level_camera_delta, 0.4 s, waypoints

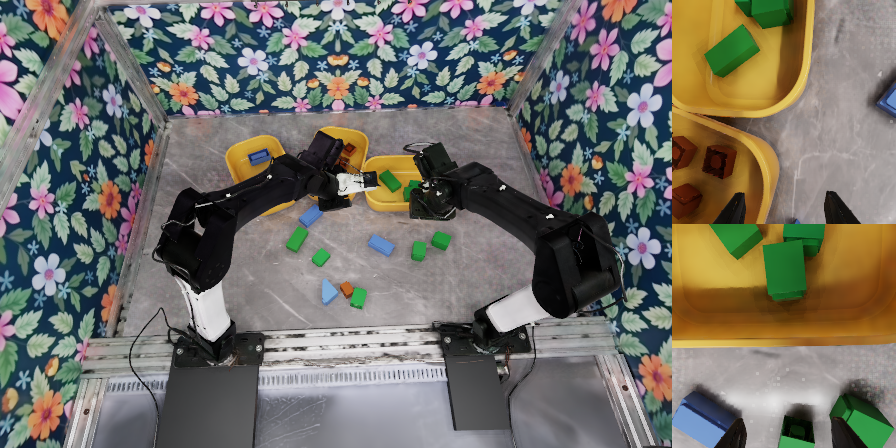R 207 794 464, -8 95 31, 99 10 -3, 48. L 18 778 503, 47 83 30, 8 29 -95, 45. Camera 896, -1 88 48, 100 1 0

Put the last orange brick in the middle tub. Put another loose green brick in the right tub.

R499519467505508501499 L497502367499559517501
